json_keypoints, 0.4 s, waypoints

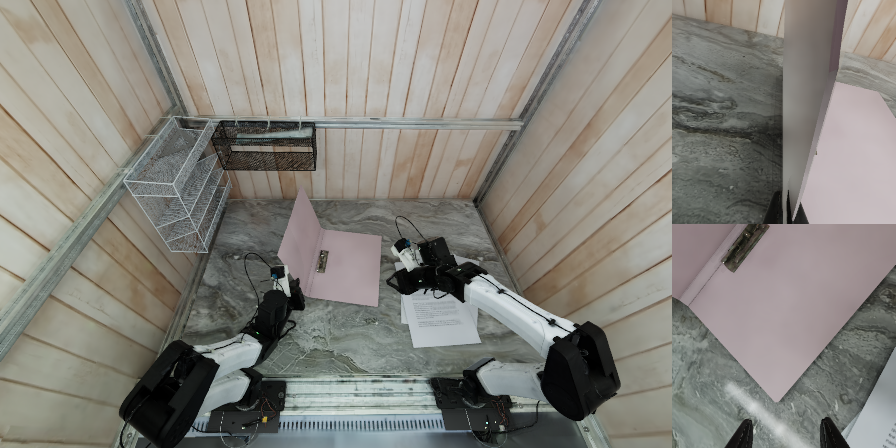R 280 -114 130, 37 52 -77, 51 -81 -30, 39. L 295 190 92, 91 -24 -33, -15 -95 28, 4. Camera -126 72 876, 65 -1 -76, -1 -100 1
{"right": {"points": [236.4, -176.0, 222.4, 265.4, -89.8, 138.7, 295.6, -137.4, 121.0]}, "left": {"points": [185.8, 219.0, 132.0, 293.4, 178.3, 95.8, 297.1, 201.4, 89.1]}}

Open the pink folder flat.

{"right": {"points": [263.4, -121.4, 214.9, 303.0, -21.7, 153.3, 319.4, -67.7, 118.5]}, "left": {"points": [194.8, 262.0, 110.9, 295.4, 201.9, 83.1, 299.1, 217.2, 70.8]}}
